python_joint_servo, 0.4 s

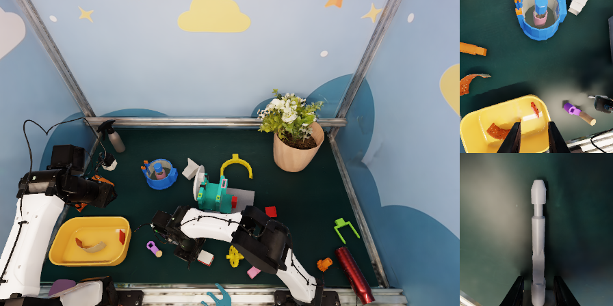R joints 68 123 91 -60 0 2, 156 57 18, -2 -5 -100, 91 -42 1, 34. L joints 6 69 74 -72 9 19, 260 307 230, 41 -11 -91, -27 -96 0, 30. Camera -117 -63 898, 63 0 -77, 0 -100 0
right.servo_j([1.180, 2.150, 1.591, -1.053, 0.005, 0.036])
right.gripper.move(0.034)
left.servo_j([0.104, 1.197, 1.300, -1.259, 0.163, 0.332])
left.gripper.move(0.030)

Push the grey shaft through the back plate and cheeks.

right.servo_j([1.180, 2.150, 1.587, -1.053, 0.008, 0.039])
right.gripper.move(0.000)
